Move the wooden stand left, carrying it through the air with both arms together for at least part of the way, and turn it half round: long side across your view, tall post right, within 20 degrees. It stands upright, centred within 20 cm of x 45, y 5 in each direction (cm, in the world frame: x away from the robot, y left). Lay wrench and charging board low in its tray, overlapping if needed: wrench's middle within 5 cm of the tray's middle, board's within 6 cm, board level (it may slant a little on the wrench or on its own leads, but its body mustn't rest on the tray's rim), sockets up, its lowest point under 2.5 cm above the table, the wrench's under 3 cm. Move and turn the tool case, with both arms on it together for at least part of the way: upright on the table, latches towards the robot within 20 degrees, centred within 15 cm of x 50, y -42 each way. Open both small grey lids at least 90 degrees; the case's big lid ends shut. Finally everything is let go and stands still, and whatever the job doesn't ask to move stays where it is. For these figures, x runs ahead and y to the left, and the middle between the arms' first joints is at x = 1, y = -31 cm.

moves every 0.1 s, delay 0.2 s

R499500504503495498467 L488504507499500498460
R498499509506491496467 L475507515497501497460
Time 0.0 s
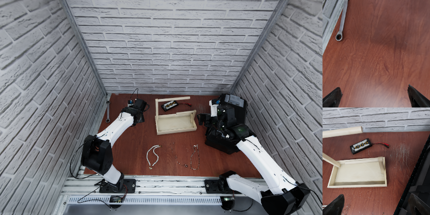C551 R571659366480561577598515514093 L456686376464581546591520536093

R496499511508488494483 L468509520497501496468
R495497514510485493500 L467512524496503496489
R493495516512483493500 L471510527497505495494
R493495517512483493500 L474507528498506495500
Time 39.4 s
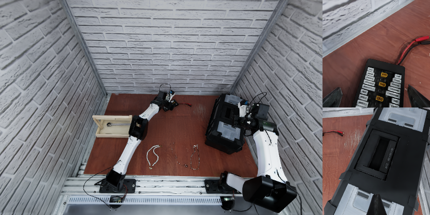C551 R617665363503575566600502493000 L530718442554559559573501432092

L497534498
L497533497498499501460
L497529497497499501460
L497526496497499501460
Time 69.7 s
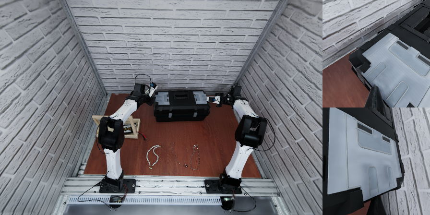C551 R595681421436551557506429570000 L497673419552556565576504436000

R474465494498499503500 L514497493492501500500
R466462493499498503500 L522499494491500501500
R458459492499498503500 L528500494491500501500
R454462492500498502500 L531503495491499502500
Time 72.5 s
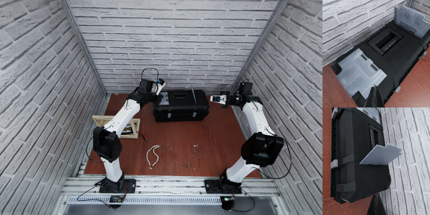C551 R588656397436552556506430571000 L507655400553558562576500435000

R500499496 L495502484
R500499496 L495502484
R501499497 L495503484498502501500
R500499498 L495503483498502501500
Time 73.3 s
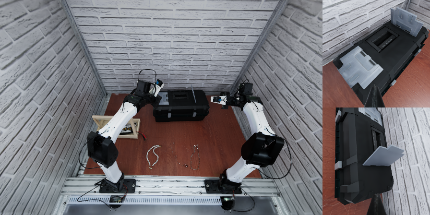C551 R588657395435552555507432573000 L505653395553557563576501435000

L498507491497501501500
L498507491497501501500
L498506492
L499504494
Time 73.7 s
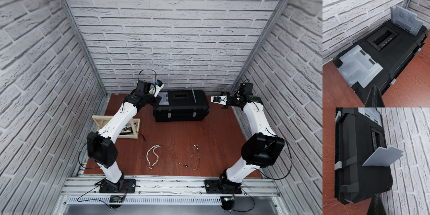C551 R588656395435552555507431572000 L505653395553558562576500435000

L500503496
L500502498
hold
hold
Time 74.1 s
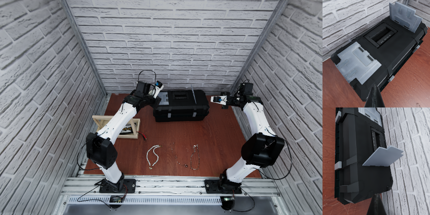C551 R588656395435552555507431572000 L505654393553559561576499435000

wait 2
L490507509
L480515517
L475519522
L473522528
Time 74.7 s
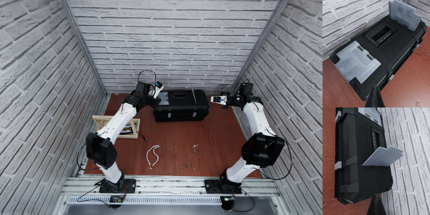C551 R588656395435552555507431572000 L503656394553560560575499434000

L477524530
L481528530
L484535531
L487537531
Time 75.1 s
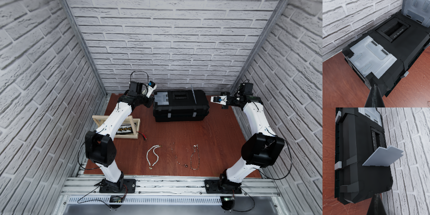C551 R588656395435552555507431572000 L492661401552560561577499436000

L491535529
L494534528
L498530525
L500527523
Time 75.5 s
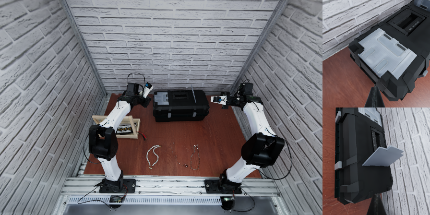C551 R588656395435552555507431572000 L488670407552560560576499435000

L501524521
L500522518
L502519516
L503516515
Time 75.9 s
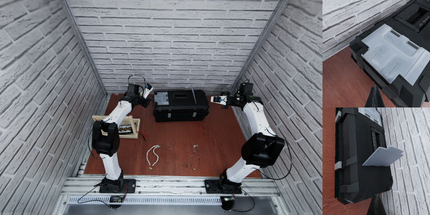C551 R588656395435552555507431572000 L488676412553560560575499434000

L505515513
L506514513
L507513513
L506512513
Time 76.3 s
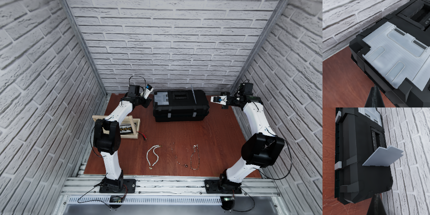C551 R588656395435552555507431572000 L488679413553560560575499434000

L505509512
L505506511
L504504511
L503504510
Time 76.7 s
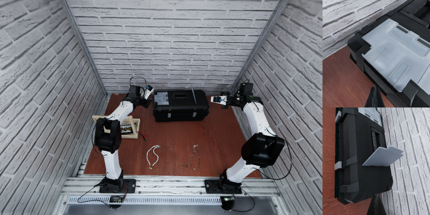C551 R588656395435552555507431572000 L489681414553560560575499434000

L502504509
L501502506
L500498504
L500497502
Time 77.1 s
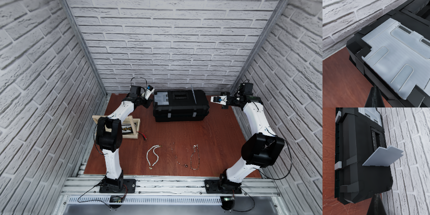C551 R588656395435552555507431572000 L490682416553560560575499434000

hold
hold
hold
hold
